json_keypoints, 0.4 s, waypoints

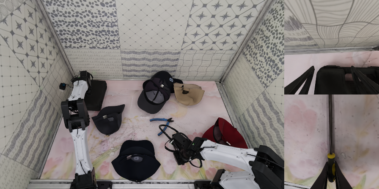R 145 -153 14, 13 5 -99, 34 -94 0, 17. L 502 515 75, 4 72 -69, 100 -5 0, 91. Camera -109 69 884, 63 -1 -78, 0 -100 1
{"right": {"points": [128.8, -159.5, 132.5, 138.6, -136.2, 13.7, 151.0, -170.7, 13.6]}, "left": {"points": [497.4, 428.7, 157.7, 557.7, 512.1, 74.6, 446.5, 517.9, 74.4]}}

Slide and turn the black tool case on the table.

{"right": {"points": [128.8, -159.5, 132.4, 139.8, -139.5, 13.7, 149.8, -167.3, 13.6]}, "left": {"points": [494.8, 418.9, 198.5, 558.5, 495.2, 113.2, 454.7, 511.2, 114.7]}}
